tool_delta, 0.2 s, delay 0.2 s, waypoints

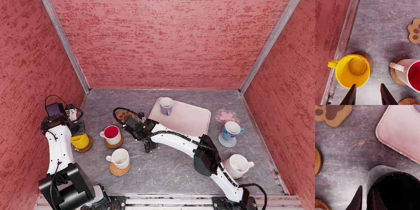R -66 789 433, -6 88 47, 99 -2 17, 16. L -389 708 418, -12 87 47, 97 -1 25, 39. Camera 883, 1 77 63, 100 -1 0

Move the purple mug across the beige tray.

R506503475499499500524 L500500500500500500501
